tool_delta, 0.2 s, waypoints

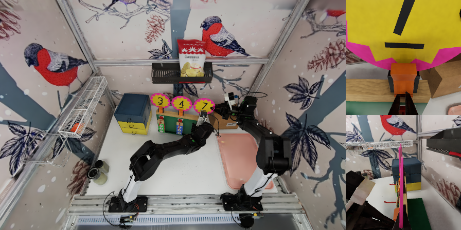R 225 593 549, -98 0 20, 20 8 98, 2. L 168 681 527, 19 26 95, 98 0 -20, 6. Camera 899, -1 77 64, 100 1 0

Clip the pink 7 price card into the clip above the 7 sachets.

R499500500499500500498 L494498460499500499499
